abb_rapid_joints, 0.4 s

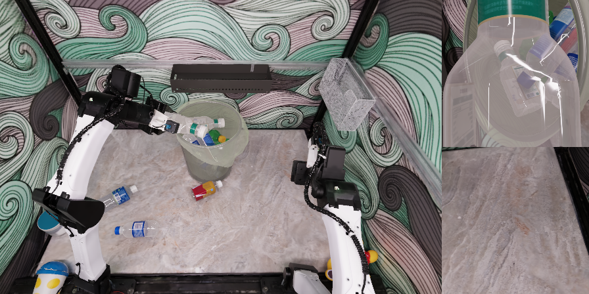R joints -8 59 64 -47 -1 -1, 298 -348 278, 75 -10 -66, -13 -99 0, 68. L joints -18 114 141 -73 24 100, 425 88 374, 47 -59 -66, -58 36 -73, 52. Camera -128 -64 881, 65 -1 -76, -1 -100 1
T_ROB_R: MoveAbsJ [-8.3,59.0,64.3,-47.2,-0.5,-0.9], vmax, fine, tool0;
T_ROB_R: g_MoveTo 68.3;
T_ROB_L: MoveAbsJ [-17.6,113.6,140.6,-73.4,24.0,99.6], vmax, fine, tool0;
T_ROB_L: g_MoveTo 52.2;

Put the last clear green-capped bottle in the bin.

T_ROB_R: g_MoveTo 68.9;
T_ROB_L: MoveAbsJ [-27.1,124.9,150.2,-65.0,2.8,105.7], vmax, fine, tool0;
T_ROB_L: g_MoveTo 12.1;
